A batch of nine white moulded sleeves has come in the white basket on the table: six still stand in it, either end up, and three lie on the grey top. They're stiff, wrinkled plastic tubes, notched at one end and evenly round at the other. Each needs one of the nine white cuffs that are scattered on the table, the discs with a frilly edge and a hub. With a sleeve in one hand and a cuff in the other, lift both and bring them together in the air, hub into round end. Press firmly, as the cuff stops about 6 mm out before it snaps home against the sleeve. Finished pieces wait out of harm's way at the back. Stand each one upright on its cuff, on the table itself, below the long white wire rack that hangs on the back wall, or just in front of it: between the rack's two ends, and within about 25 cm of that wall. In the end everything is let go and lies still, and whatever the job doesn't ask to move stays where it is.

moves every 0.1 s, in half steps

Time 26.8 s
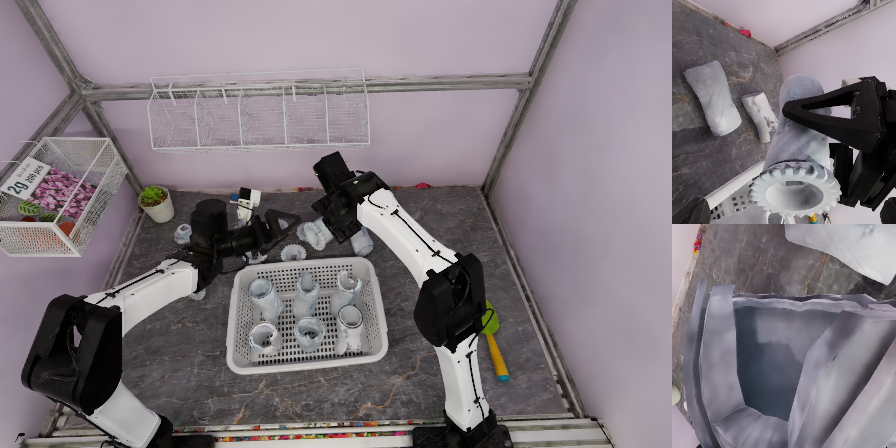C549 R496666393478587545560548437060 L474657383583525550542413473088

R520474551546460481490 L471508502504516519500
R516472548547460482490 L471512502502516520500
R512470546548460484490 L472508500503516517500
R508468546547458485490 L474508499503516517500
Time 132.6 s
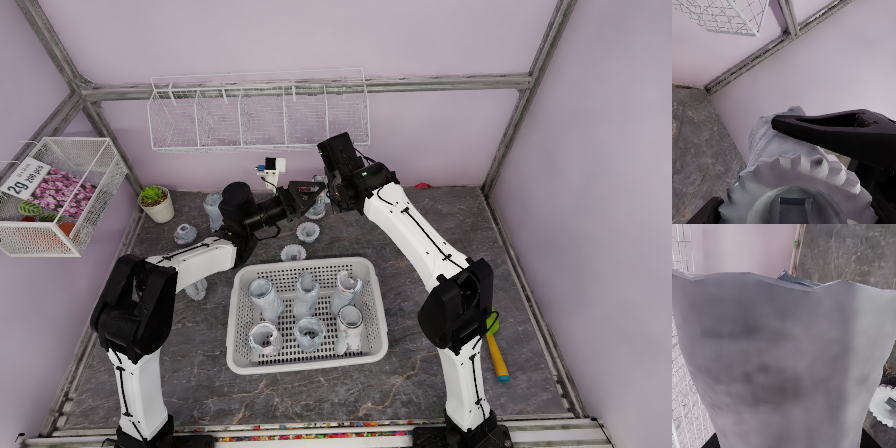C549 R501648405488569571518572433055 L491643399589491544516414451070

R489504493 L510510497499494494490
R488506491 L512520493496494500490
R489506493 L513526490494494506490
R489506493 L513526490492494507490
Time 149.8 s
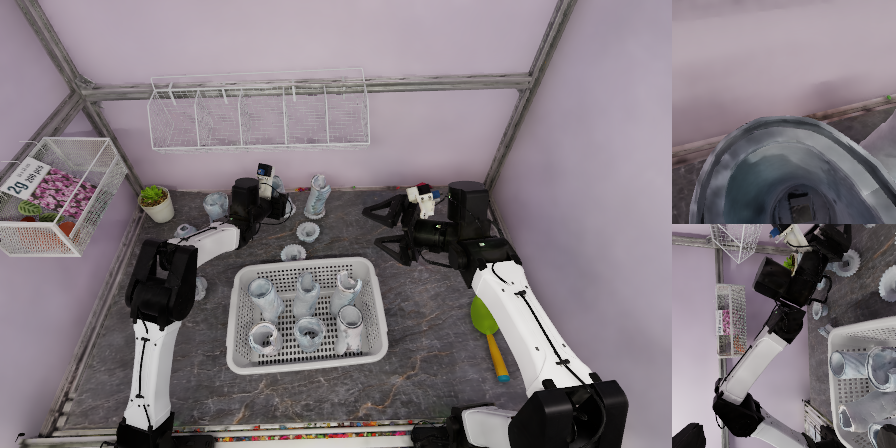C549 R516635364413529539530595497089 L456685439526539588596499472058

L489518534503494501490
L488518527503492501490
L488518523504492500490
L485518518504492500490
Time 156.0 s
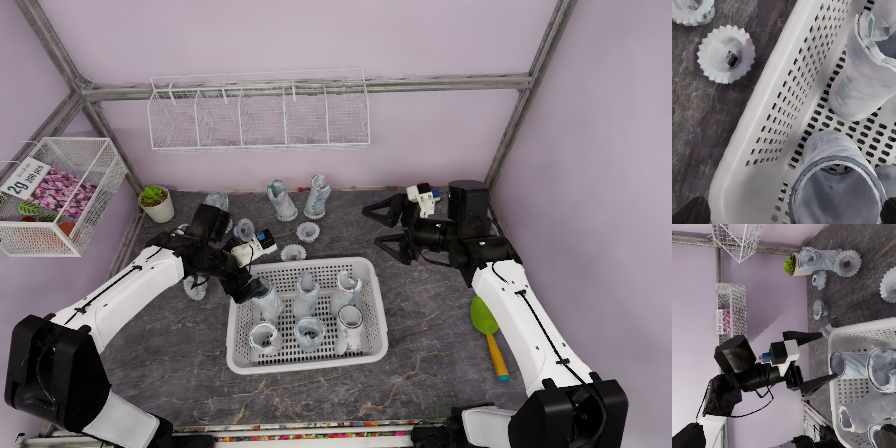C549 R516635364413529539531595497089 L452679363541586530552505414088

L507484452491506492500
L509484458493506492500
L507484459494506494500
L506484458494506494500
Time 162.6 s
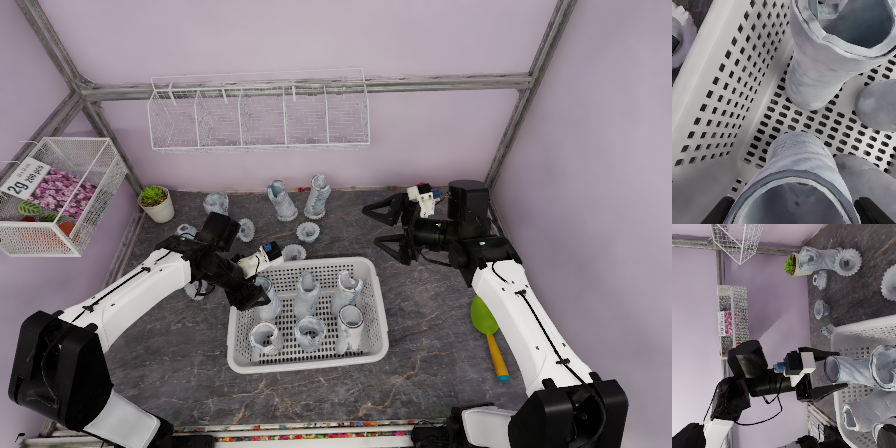C549 R516634364413529539529595495089 L456682355543589517549493413059

R498492492 L485396490504498502490
R500492491497502502500 L486388496509498500490
R500492491 L488404495511498499490
R499488489498502504500 L489406504521498500490
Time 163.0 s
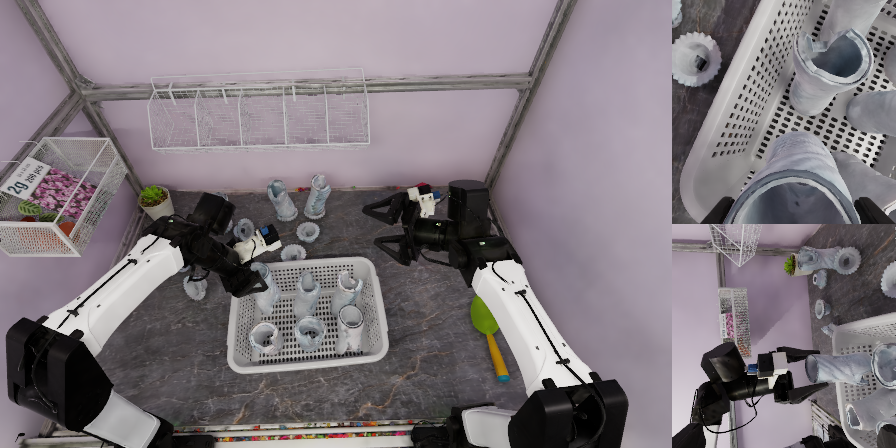C549 R516634365413529539528596492089 L456670357543588519549495413059

R498486488 L489408513531496501490
R497486486498502504500 L491406521538496502490
R497486486498500504500 L495400528548496500490
R495488487496500505500 L498400533558496501490
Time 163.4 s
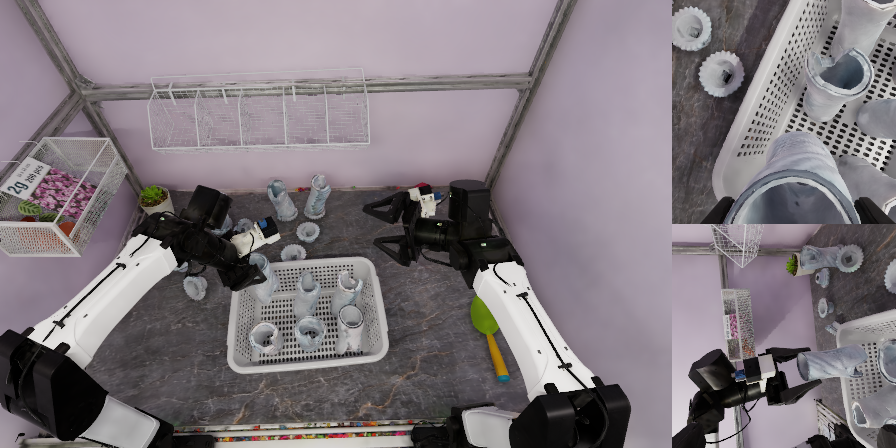C549 R516633364413528540526596489089 L457662359542586530549506413059

R494488485495502503500 L498400533567496501490
R493484483496502505500 L496404530572494501490
R495482482496502505500 L492410527573494502490
R496484484494502506500 L492408530573494502490
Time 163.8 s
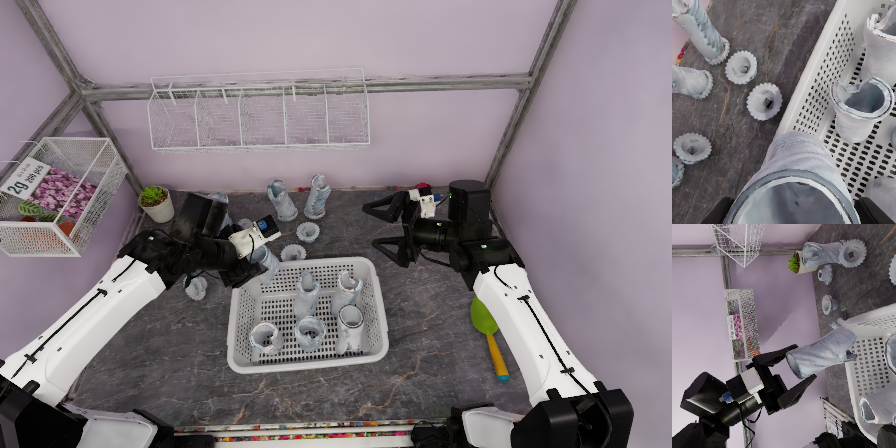C549 R515632363413528540524596486089 L458654361540576551549530418059

R496486484493502504500 L494404533575494503490
R494486485493502504500 L494400533577494502490
R494484485495502503500 L496394530576496501490
R496482484495502503500 L499388526577496498490
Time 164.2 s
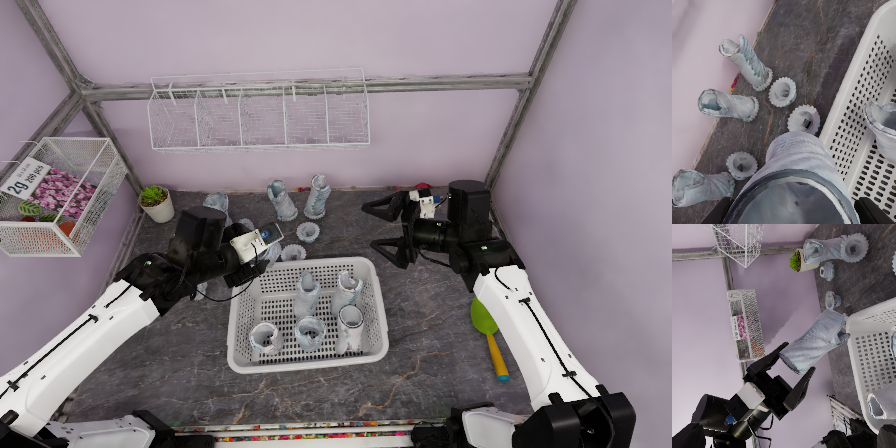C549 R514631362412527540522596483089 L460649363539561569546553428059

R496482484493502504500 L506382522577502493490
R496484481493502504500 L512382514575508490490
R496486481493502504500 L518376511573516486490
R496486481493502504500 L522372506571520483490
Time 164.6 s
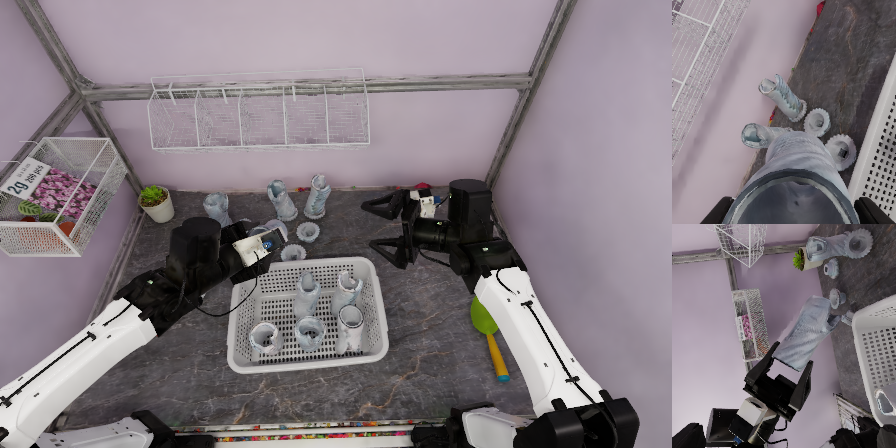C549 R514629361412526540520596480089 L463642364544542579542569441059

R495488482491502505500 L523370501570524481490
R495488482491502505500 L525372495569526479490
R496488484491502505500 L528378489559528471490
R496488484493502504500 L531384482552530466490
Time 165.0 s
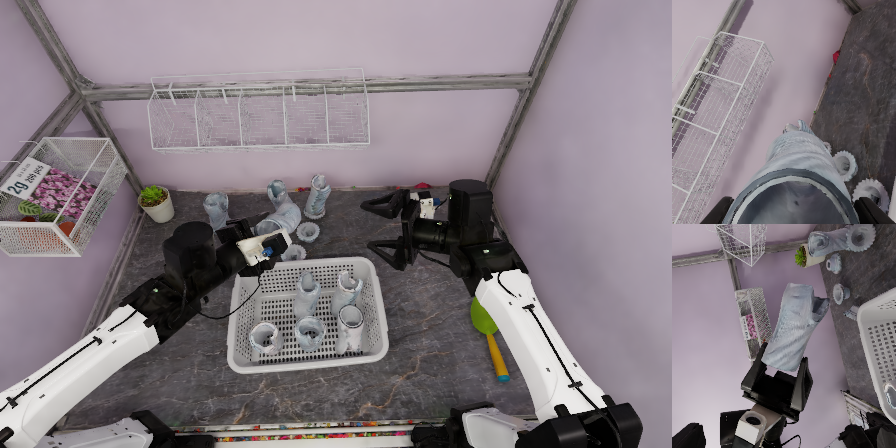C549 R513628360412526540517596476089 L469635365558522579539577450059

R496486484493502504500 L533390477540532457490
R495486482493502504500 L532398475532534452490
R497484483493502504500 L532408475523534448490
R497484483493502504500 L530416476519534448490
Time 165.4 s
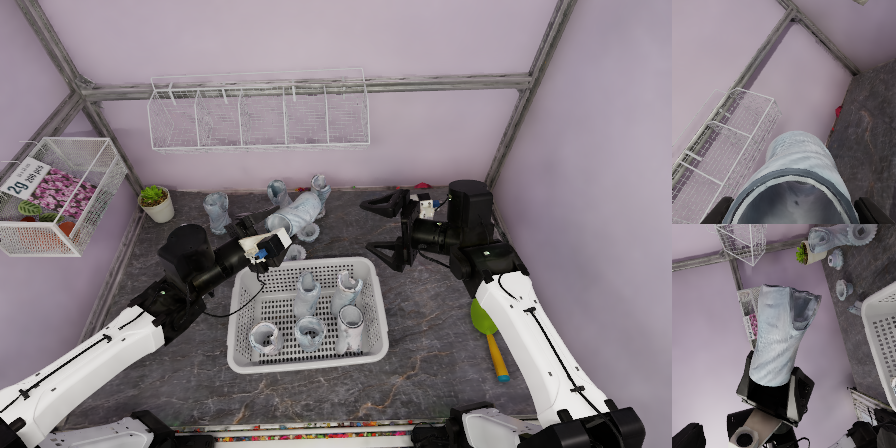C549 R513627359412525540515595473089 L477628362572504569545574449059

R497484483493502504500 L528422477511530446490
R495486482490502503500 L521426477507526443490
R495486482490502503500 L518432476501520442490
R496486481490502503500 L516438472496518440490
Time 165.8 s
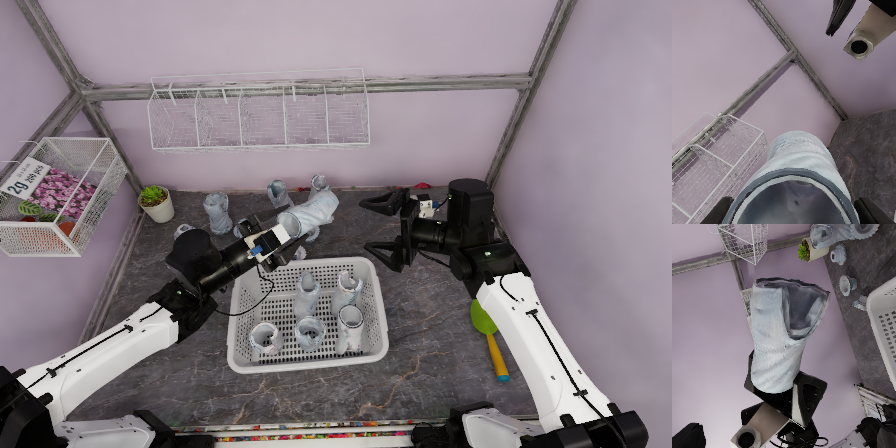C549 R512625358411525540513594469089 L482627361579491561553560440059

R496488481491502505500 L521440468493518439490
R496488481491502505500 L520440466492518438490
R496488481493502504500 L515442469492516438490
R497490483492502502500 L511444471491516439490
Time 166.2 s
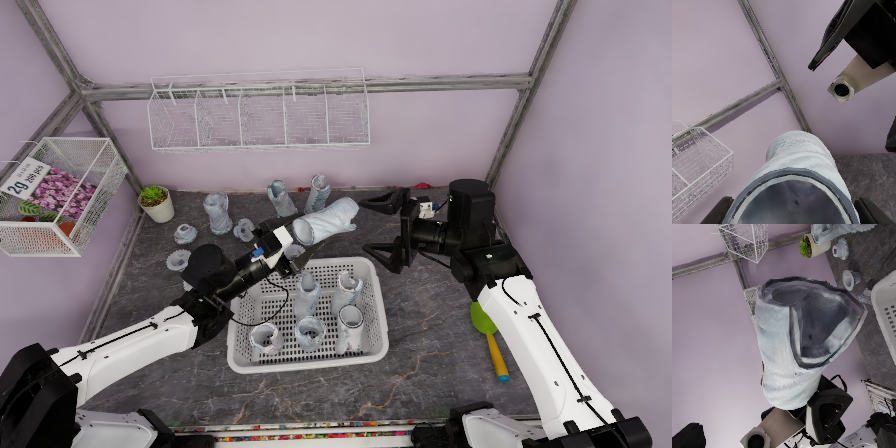C549 R511624356411524539510594466089 L490627357582479553557540428059

R498490485492502502500 L505446476492512445490
R498490485495502503500 L500448479495508450490
R498490485 L495452482497504458490
R498492485 L488454486501500465490
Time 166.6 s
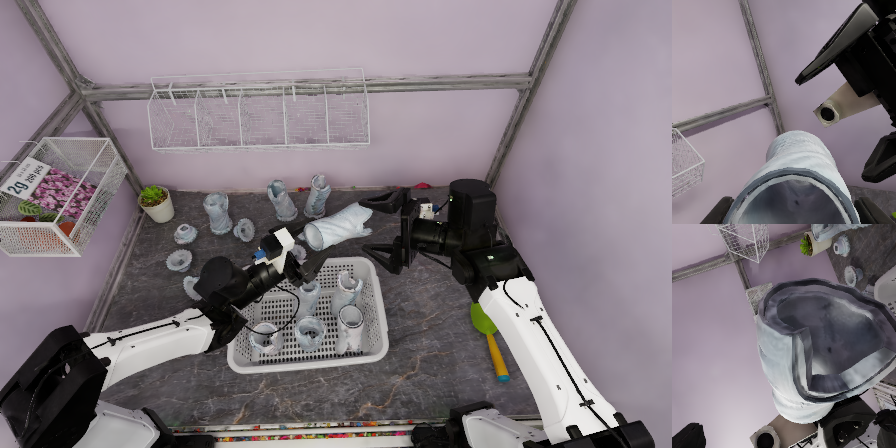C549 R511623355411523540508593464089 L494627355581470550557525422059

R498494488 L483458491504498475490
R499496489 L483462494505496481490
R500496491 L485470497504496486490
R500496491 L489478497503496489490
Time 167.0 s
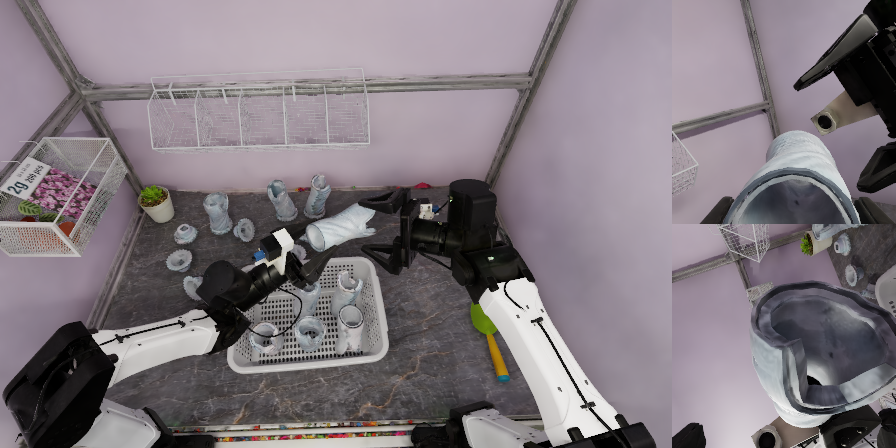C549 R511622355411523540508593464089 L495627354581467549557521420059

R500496491 L489480497504496491490
R500496491 L487476498504496491490
R501498493 L483472498506496490490
L480468497506494490490
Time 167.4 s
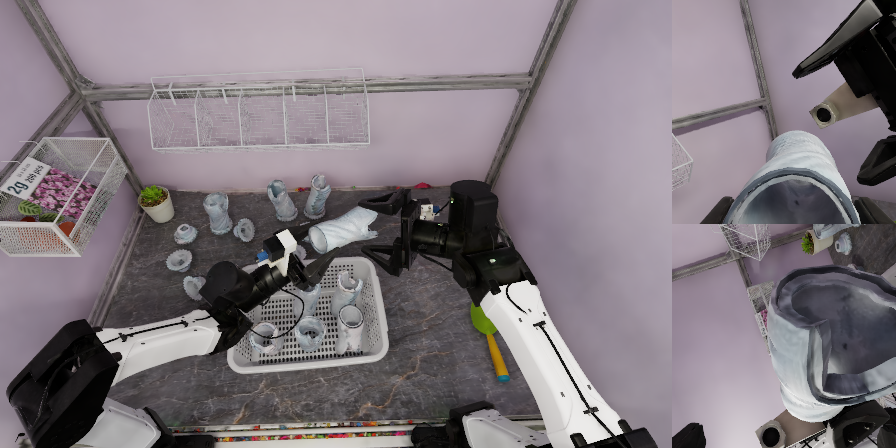C549 R511622354411523540508593464089 L496628354581468549556520420059

L480468497506494490490
L480468497507494489490
L480468497507494489490
L482470496506496490490
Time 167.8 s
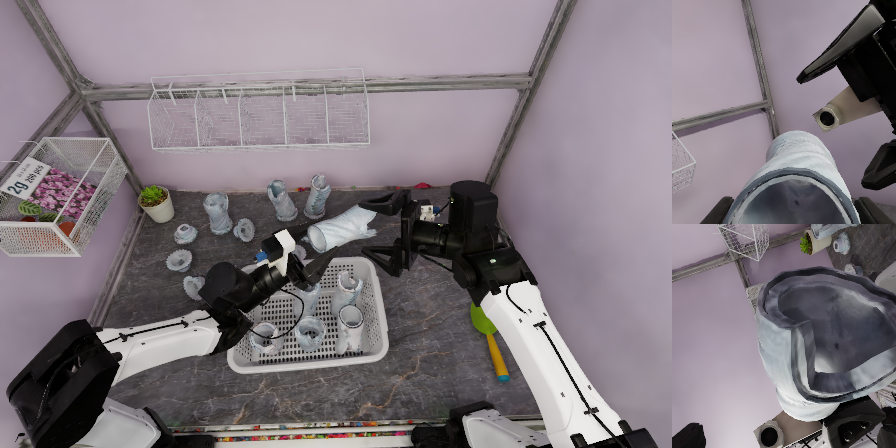C549 R511622354411524540508593463089 L496627354580466549557520421059

L485474497505496493490
L487478498504498495490
L489482497
L494488497
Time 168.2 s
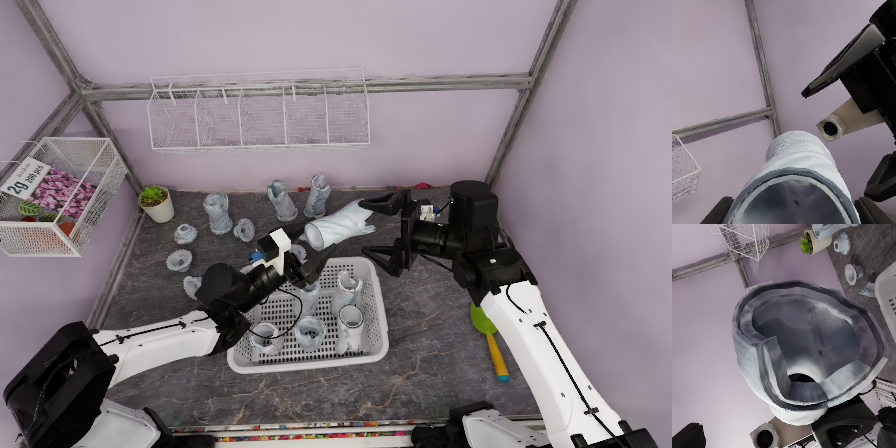C549 R511622354411524540508593463089 L494625353579463549559520421059

L497496499
hold
L501504502
L501504502
L501504502
L501504502
hold
L503504501
hold
L503504501
R495504507502500496500
R491506512506502494500
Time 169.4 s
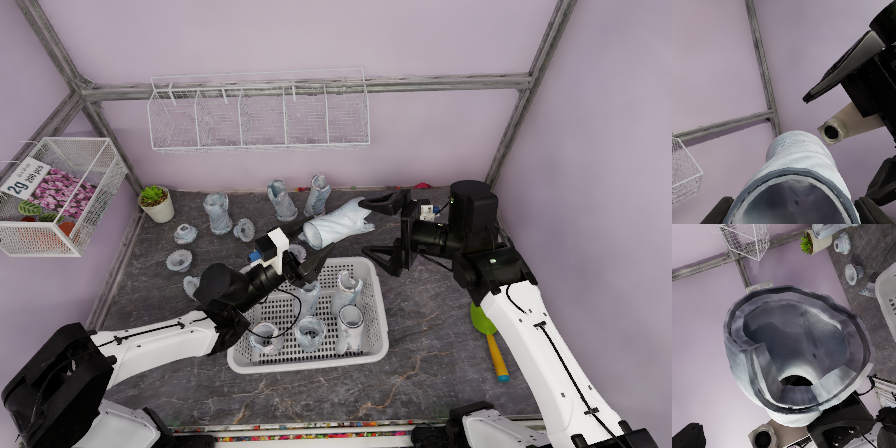C549 R511621354411524540509593464089 L494624353578462549559520422059

R477510520504500491500
R469516527501500490500
R468516529500500491500
R474518526494500494500
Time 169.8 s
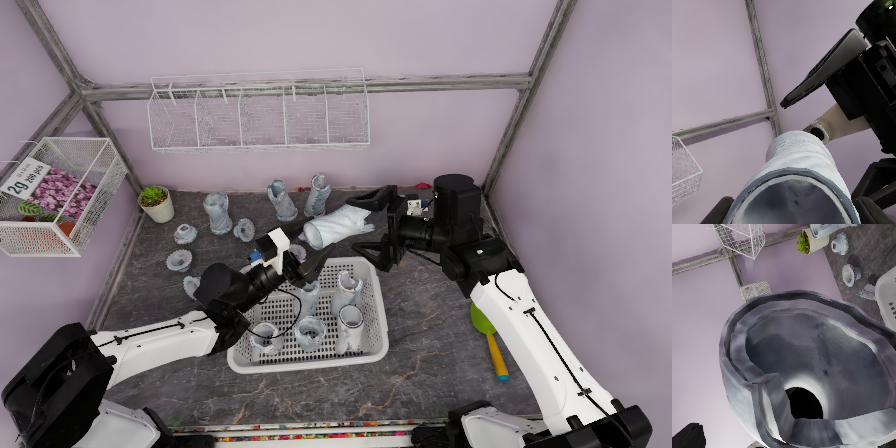C549 R505623356412527538512593464089 L494624353579463550559520421059

R481516523494500497500
R484514521495500498500
R485514518493500499500
R484510516493500499500
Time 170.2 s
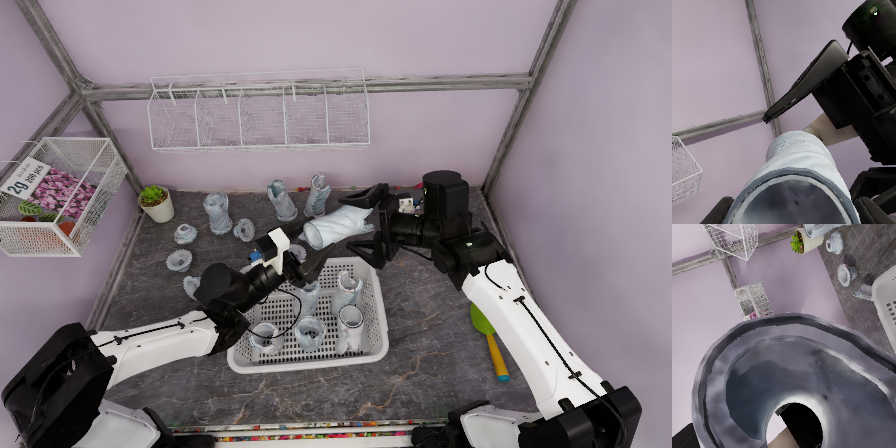C549 R503624358411529537514591462089 L494624353579463550559520421059

R487506514
R490506515
R494510517
R495510516
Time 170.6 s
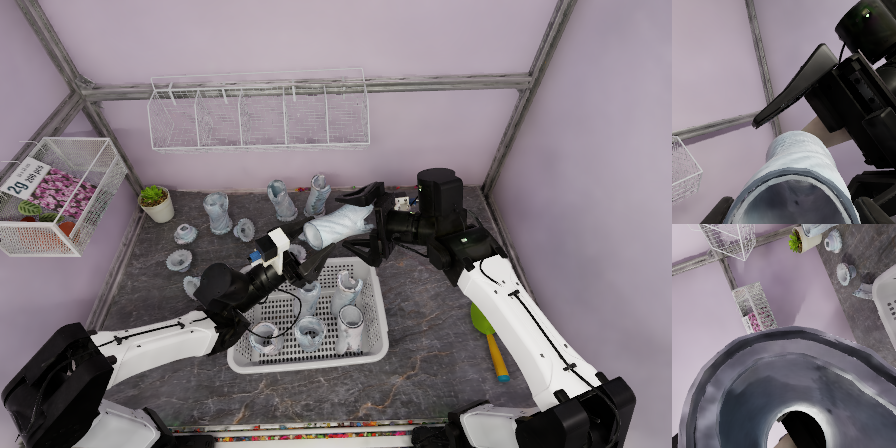C549 R501625360411529536514591460089 L494624353579463550559520421059

R496508514
R498504508
R498502508
R498502508500500500460
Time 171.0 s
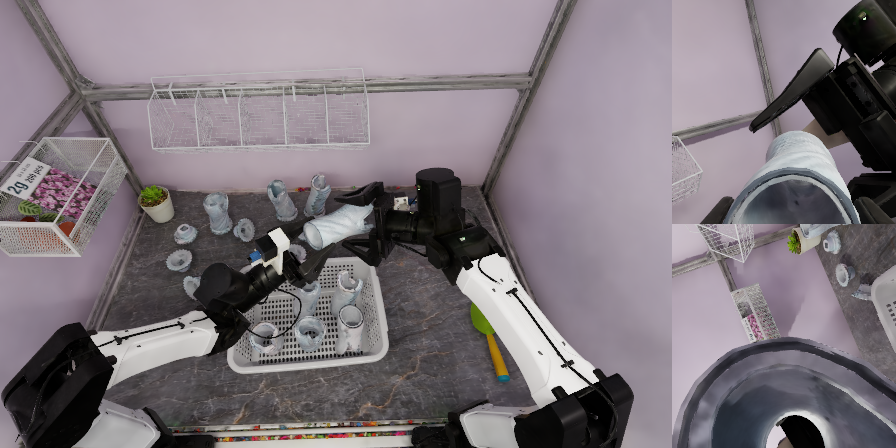C549 R501625360412530536514591460080 L494624353579463550559520421059

R498504508500500500460
R499504507500500500460
R500502504500500500460
R500500504500500500460
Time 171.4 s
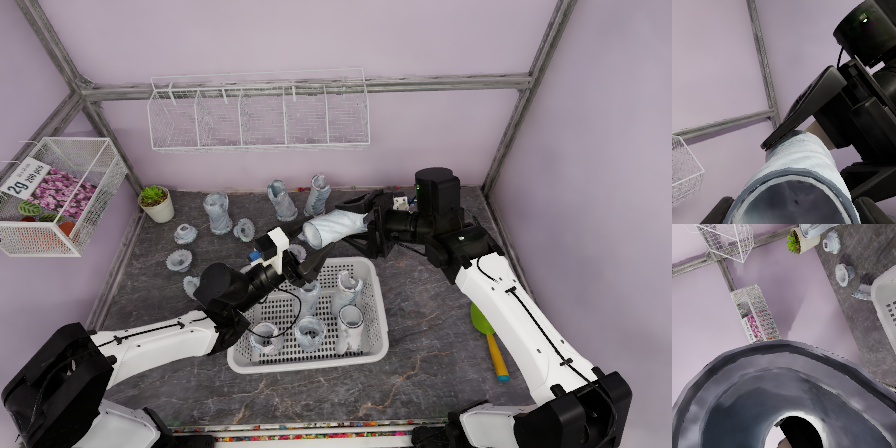C549 R501626360411530536514590460058 L494624354578463550559519422059

R500502504500500500460
hold
hold
hold
hold
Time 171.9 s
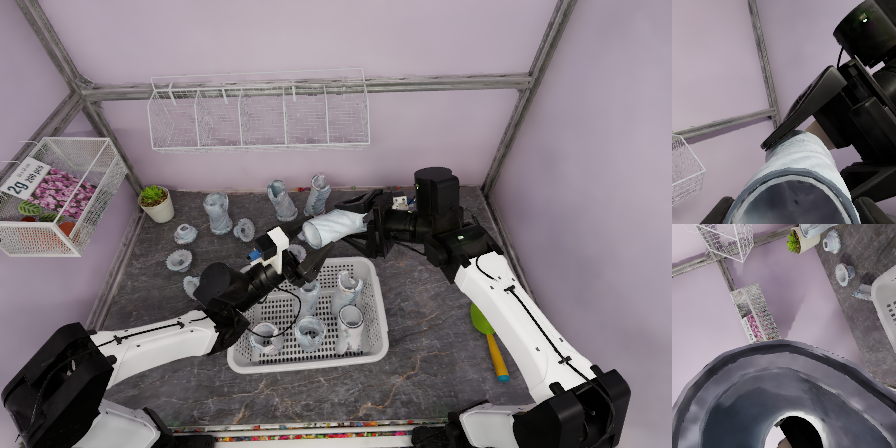C549 R501626361411530535514590460058 L494624354578463550559519422059

L500500500500500500532
L500500500500500500532
L500500500500500500527
R501496497
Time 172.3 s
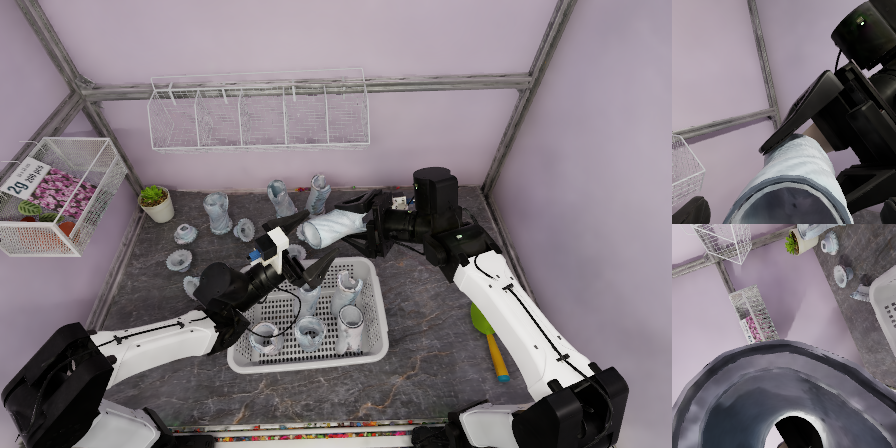C549 R501627361412530535515590459058 L494624354578463550559519422088

R500494496
R500494496
R501494497
R501494497 L499498498
R501494497 L499498498502500499500
R500494496 L489502488
R501494497 L478506478502502499500
R501494497 L457526469500502504500
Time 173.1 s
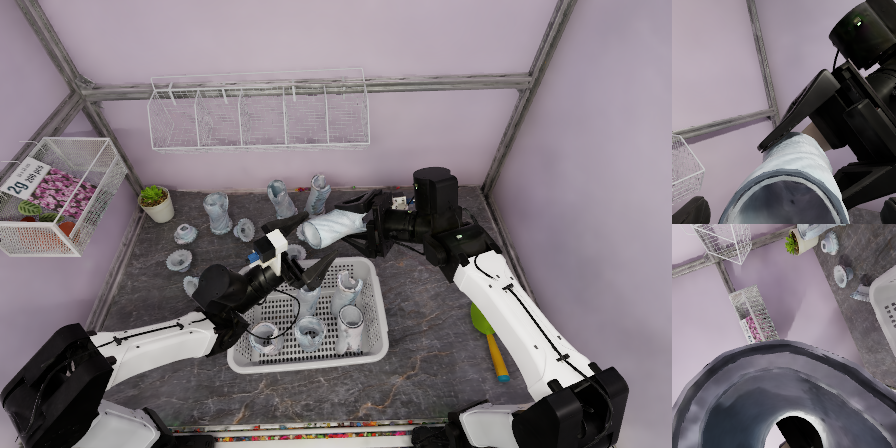C549 R501627361412530535515590459058 L493626353579463550559520422088

R501494497 L442540462498500508500
R500494496 L439536466499498507500
R501496497 L444546490497492520500
R501496497 L450558512493486532500
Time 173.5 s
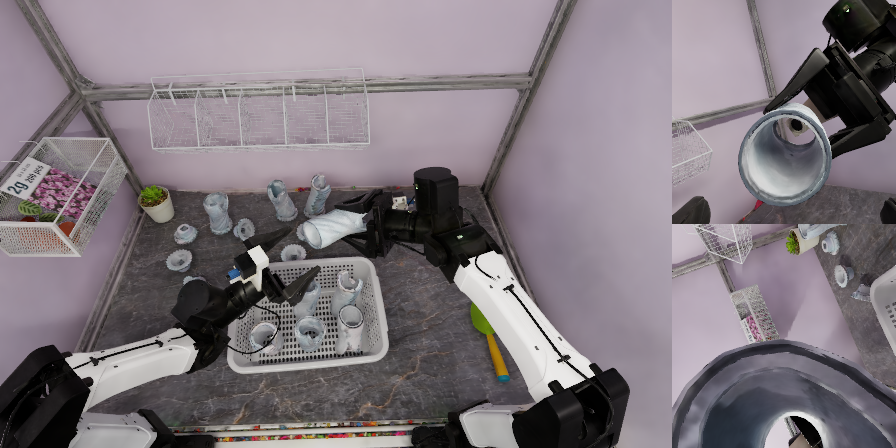C549 R501626361412530536514590460058 L484630349579467551559522423088

L464554518492488530500
L467564528489484538500
L467574539489482545500
L456574552489476550500
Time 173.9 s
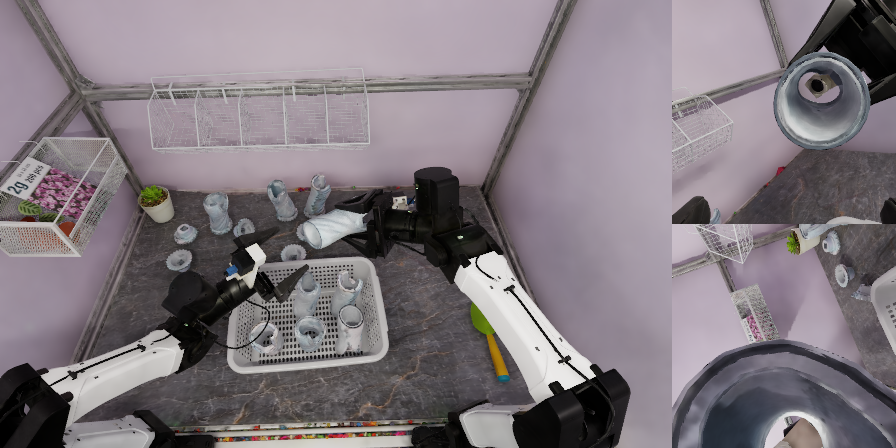C549 R501626361411530536514590460058 L478637354578482559562530428088

L453560554492474551500
L454550553495474551500
L453548552495474551500
L451554551490476552500
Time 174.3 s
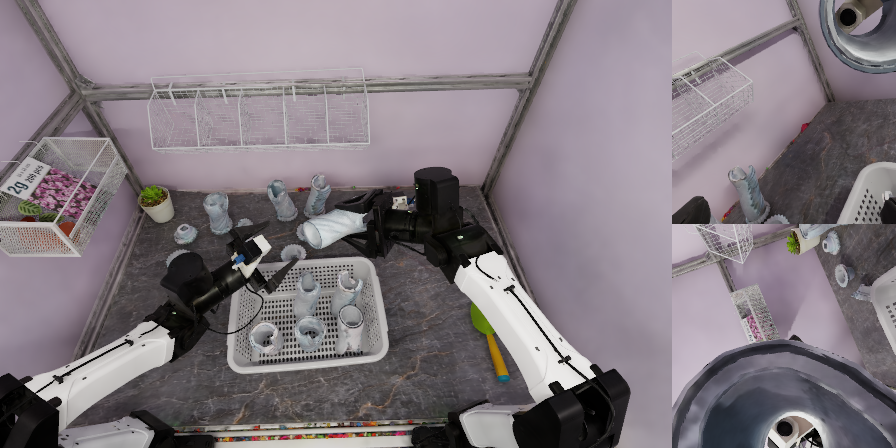C549 R501626361411530536514590460058 L472643362573500568561543434088

L449560552486478552500
L444564552479480553500
L445572554475480553500
L444580555472480552500
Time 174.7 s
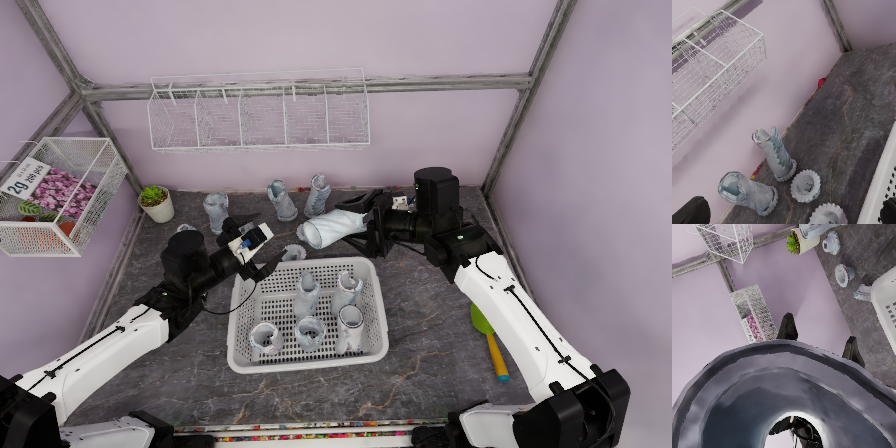C549 R501626361411530536514590460058 L465647371564519574557553437088

L441584554471480553500
L439582551471482553492
L438576549471484553492
L441574545471488553495
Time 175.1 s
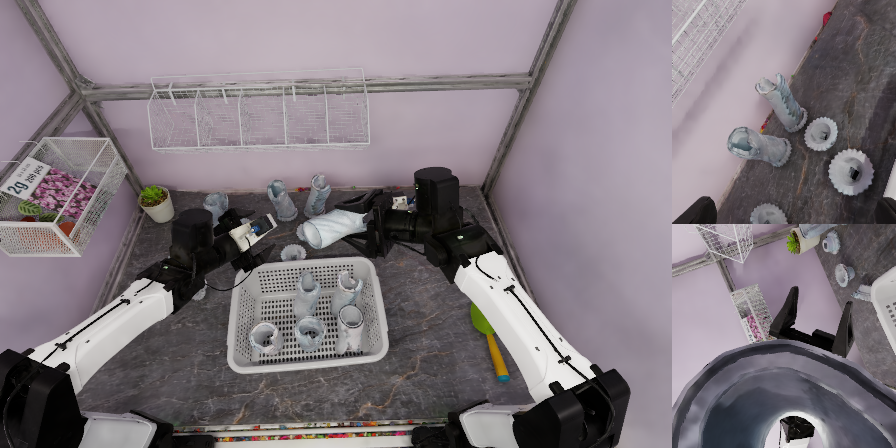C549 R501626361411530535514590460058 L457655381550542576549559436081

L441576542468490553500
L441578538465494552500
L439580535463496553500
L438580533462498551500
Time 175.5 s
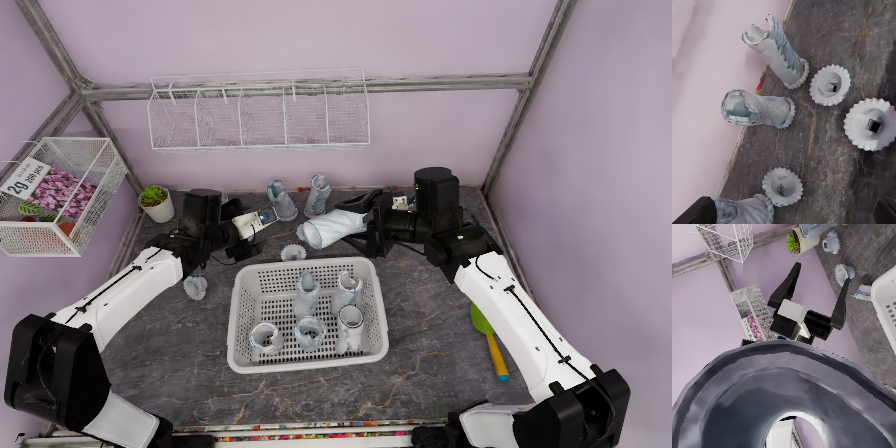C549 R501626361411530535514590460058 L451663390536561571537560429081

L437580531462500551500
L438578528462500551500
L437576527461502552500
L439574523461506552500
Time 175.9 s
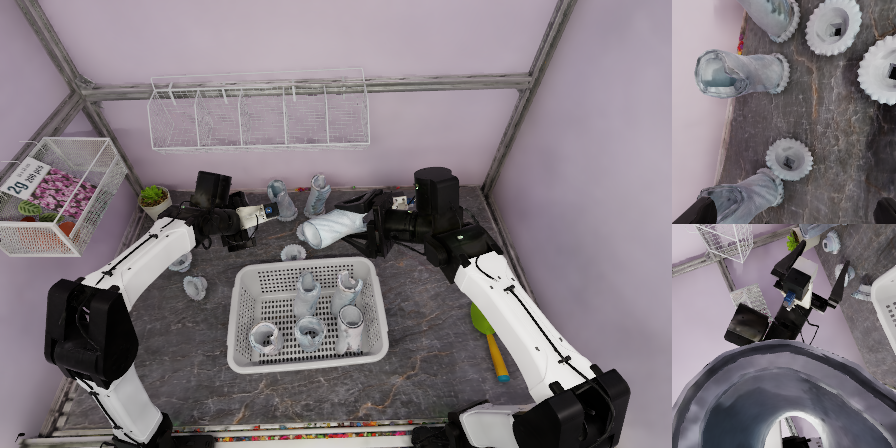C549 R501626361411530535514590460058 L444671399521576561523557421081

L438574521462510551500
L439578514461512552500
L437578510461514552500
L439578509458516551500
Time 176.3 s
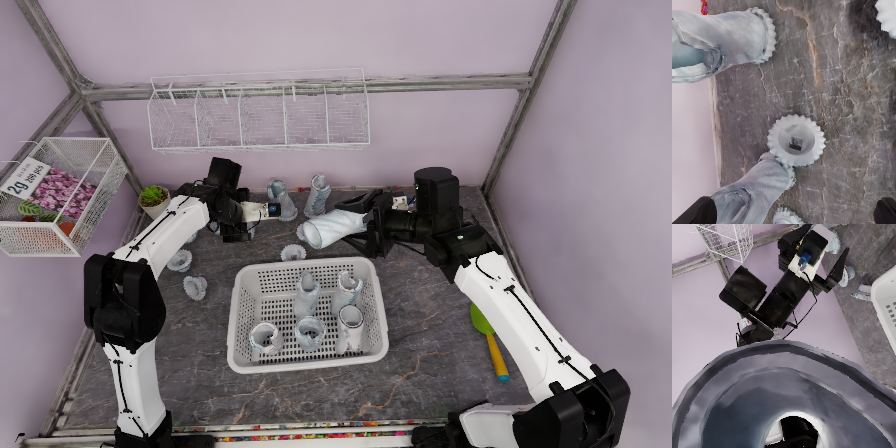C549 R501626361411530535514590460058 L438679407506586550506550413081

L438574505457516550500
L448560490464510539500
L453554485469508534500
L459546484470508528500
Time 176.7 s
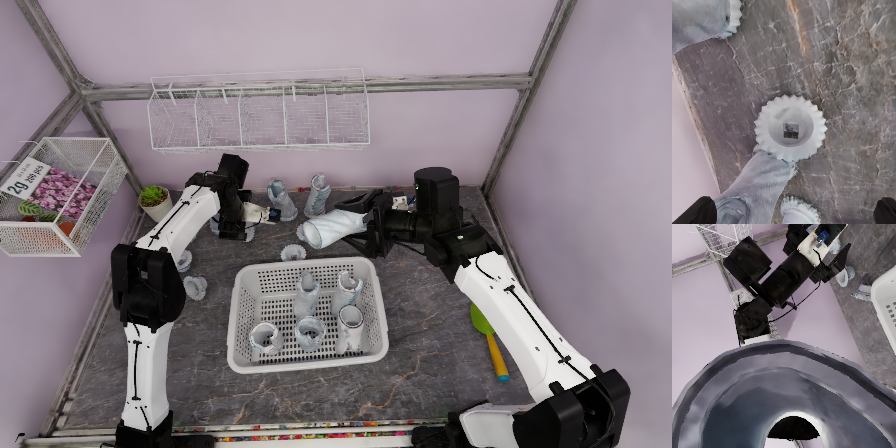C549 R501626361411530535514590460058 L434685411493591540493540409081

L465538499475508525500
L468540495476506523500
L472540486478502517500
L476534486482500513500
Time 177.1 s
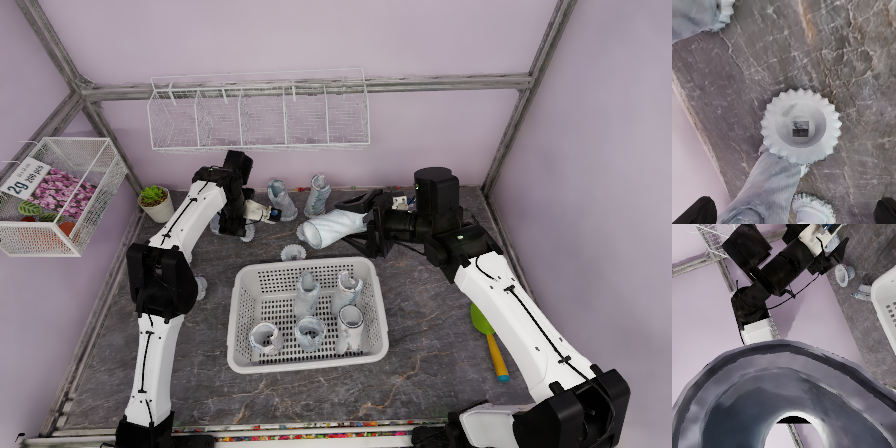C549 R501626361411530535514590460058 L432688414488592537487536407081

L480528489486498508500
L483524494490498506500
L485524497490498506500
L485526497490498506500
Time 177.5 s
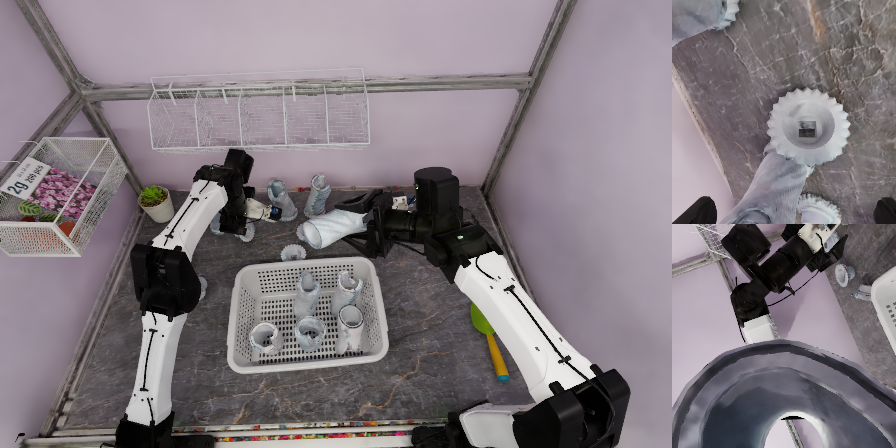C549 R501626361411530535514590460058 L432688417488592538487537408081

L483528491490498506500
L483528482487498505500
L482528480487498505500
L482528480487498505500
L482526480487498505500
L482528480487498505500
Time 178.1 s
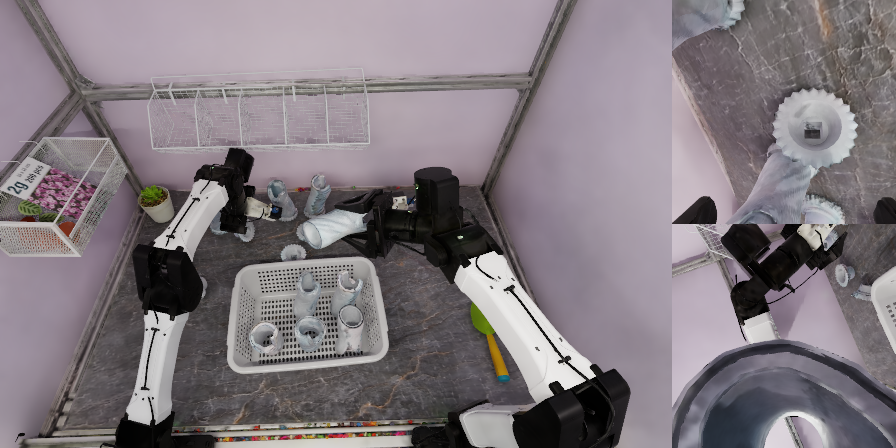C549 R501626361411530535514590460058 L432688417487591538487537408081

L485526481487498505500
L488524484489500504500
L496518489493500504500
L499508494
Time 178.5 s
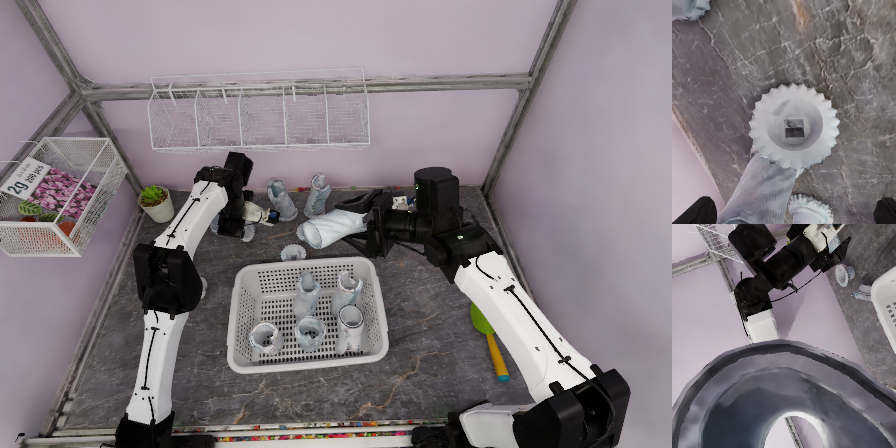C549 R501626361411530535514590460058 L430691415485593533487531406081

hold
L504494502
L504494502
L504494502
L504494502
L504494502
L504494502
L502494503
L500494504
L499494503
L502502512504500500508
L505510520510498501508
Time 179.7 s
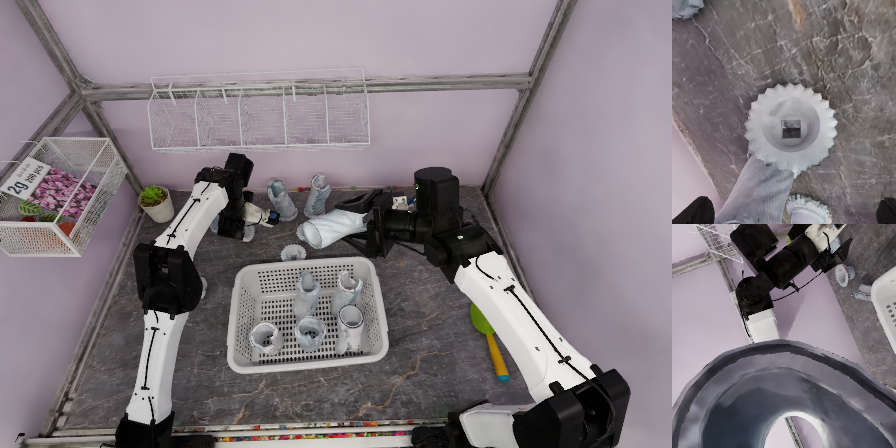C549 R501626361411530535514590460058 L430692415484593534487532406086

L507534524507498501505
L507554521
L508550518
L507554512497498499500
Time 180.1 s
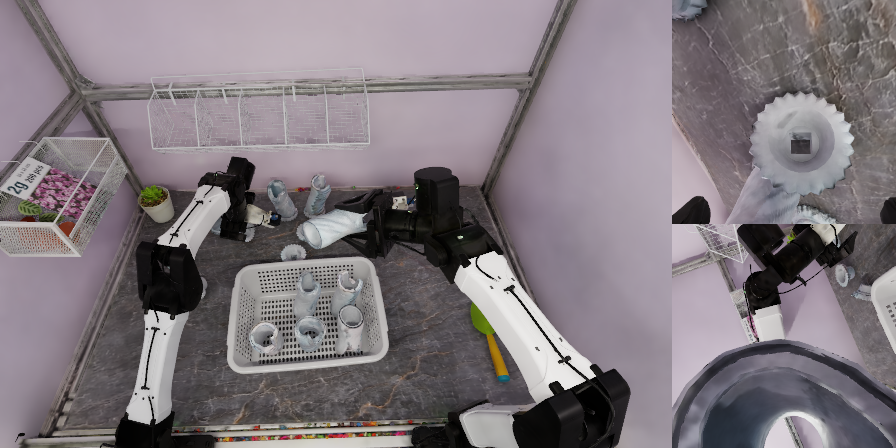C549 R501626361411530535514590460058 L430696418484592536487534407088

L507556505495498498500
L506548503
L506534506
L505530509
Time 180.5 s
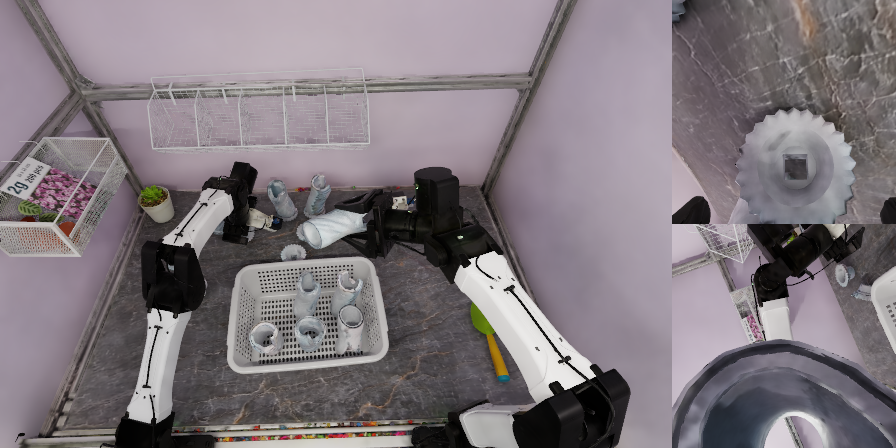C549 R501626361411530535514590460058 L430701418484592535487533407088

L504536507
L503534505
L503532505
L501530506
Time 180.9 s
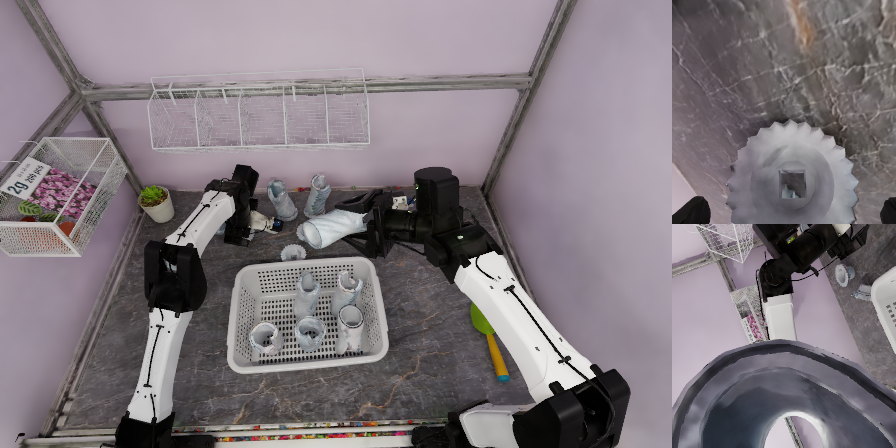C549 R501626361411530535514590460058 L430704419483593534487532406088

L502526508
L501528506
L500532504497498499500
L499530503
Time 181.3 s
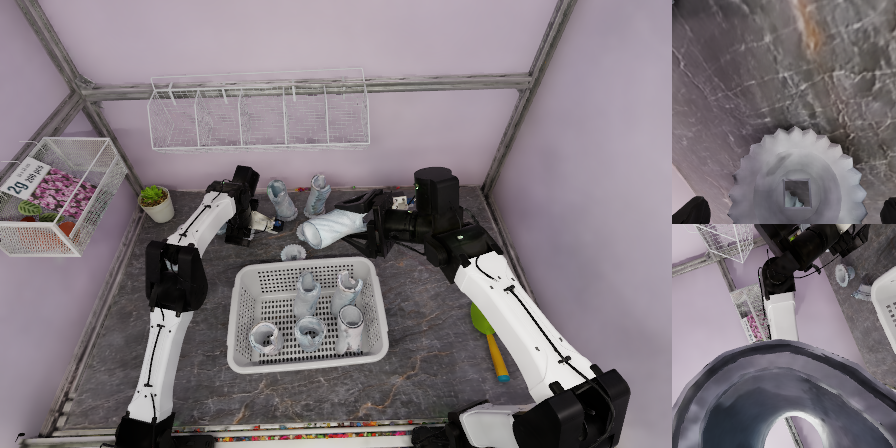C549 R501626361411530535514590460058 L430705420484592535487533406088

L500528500
L503520501
L503516501
L501516502
L501516502
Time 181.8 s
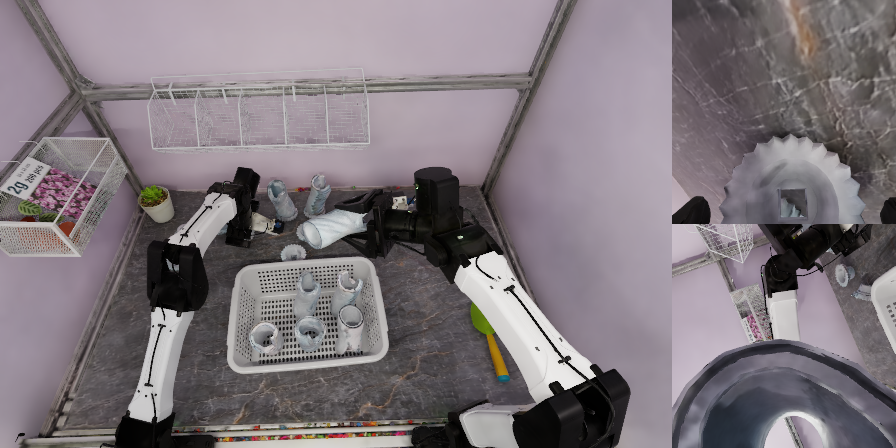C549 R501626361411530535514590460058 L430707420483593534487532406088

L501514502
L501506502
L502496503
L502490503
